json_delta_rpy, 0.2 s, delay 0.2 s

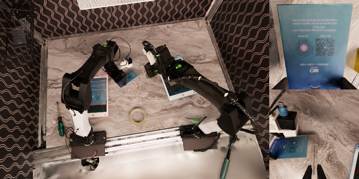R 337 -41 171, 47 45 -76, 49 -85 -19, 10. L 307 104 79, -29 -34 -90, -73 -53 43, 75. Camera -25 36 918, 31 -1 -95, -7 -100 -2

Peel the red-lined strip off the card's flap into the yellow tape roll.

{"right": {"position": {"x": -22.2, "y": 6.4, "z": 1.6}, "rotation": {"roll": -1.0, "pitch": 0.2, "yaw": 1.0}, "grip": 0.04}, "left": {"position": {"x": 0.4, "y": 0.0, "z": -0.1}, "grip": 0.67}}
